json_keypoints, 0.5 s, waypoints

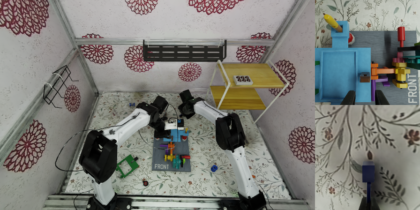R 545 -88 22, 45 7 -89, -70 -60 -40, 4. L 301 30 152, -1 -49 -87, -100 4 -1, 23. Camera -74 76 833, 65 2 -76, 2 -100 -1
{"right": {"points": [490.9, -96.1, 128.6, 553.0, -81.1, 26.4, 536.4, -95.3, 16.9]}, "left": {"points": [302.3, 89.5, 256.2, 280.0, 30.9, 151.7, 322.8, 29.4, 152.2]}}

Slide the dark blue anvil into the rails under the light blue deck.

{"right": {"points": [489.4, -97.0, 128.4, 550.5, -83.9, 25.5, 536.4, -95.7, 17.6]}, "left": {"points": [303.1, 89.5, 256.0, 280.8, 31.1, 151.4, 322.6, 29.7, 151.6]}}
